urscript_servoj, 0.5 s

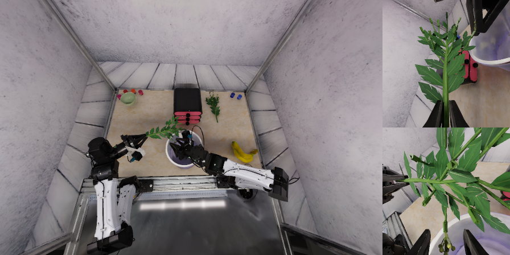R joints 67 72 48 5 14 28, 204 55 253, 60 74 -29, 64 -67 -38, 41. L joints 14 40 38 -23 67 83, 226 206 286, 58 -80 -16, -48 -17 -86, 7. Camera 3 18 900, 40 -8 -91, -5 -100 6
servoj([1.1731, 1.2527, 0.8333, 0.0861, 0.2423, 0.4953]) # right
rq_move(136) # right
servoj([0.2495, 0.6998, 0.6659, -0.3975, 1.1689, 1.4504]) # left
rq_move(234) # left

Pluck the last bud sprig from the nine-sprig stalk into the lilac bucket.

servoj([1.1666, 1.2647, 0.8503, 0.0874, 0.2350, 0.4808]) # right
rq_move(134) # right
rq_move(255) # left
